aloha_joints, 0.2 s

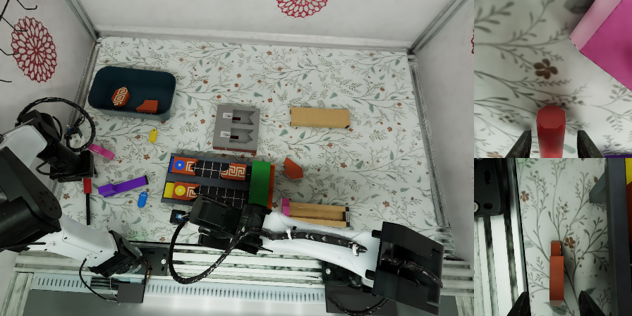R joints 74 104 67 -28 -7 -6, 90 108 66, 1 46 -89, 99 -10 -4, 46. L joints 36 104 59 -50 -3 20, 223 474 19, -8 -2 -100, 25 -97 0, 41. Camera 25 37 800, 34 0 -94, 5 -100 2
[0.626, 1.807, 1.033, -0.876, -0.046, 0.354, 0.45, 1.298, 1.815, 1.161, -0.480, -0.126, -0.112, 0.49]

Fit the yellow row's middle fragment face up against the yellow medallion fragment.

[0.626, 1.807, 1.033, -0.876, -0.046, 0.354, 0.45, 1.312, 1.773, 1.101, -0.411, -0.084, -0.099, 0.48]
